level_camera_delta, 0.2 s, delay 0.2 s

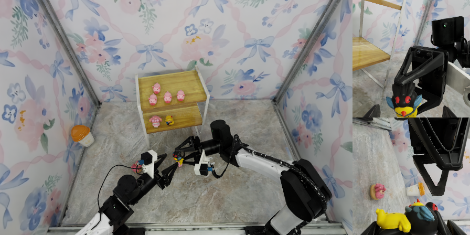R 7 692 342, -96 19 -18, -24 -94 26, 68. L -36 659 301, 71 1 70, 68 -26 -69, 65. Camera 907, -1 79 61, 100 2 0

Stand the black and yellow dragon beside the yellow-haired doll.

R502473501508498506495 L499500500501500500501
